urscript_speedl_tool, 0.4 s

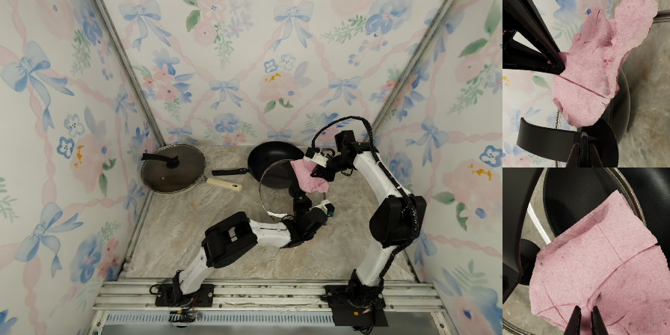R 274 698 538, -48 84 25, 41 -4 91, 9. L 213 731 455, 11 18 98, 14 97 -20, 6. Camera 882, 1 77 63, 100 -1 0

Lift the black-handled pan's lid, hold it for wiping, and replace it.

speedl(in_tool([0.005, 0.000, 0.022, 0.00, 0.00, -0.01]), a=5) # right
rq_move(255) # right
speedl(in_tool([0.000, 0.000, 0.000, 0.00, 0.00, 0.00]), a=5) # left
rq_move(255) # left
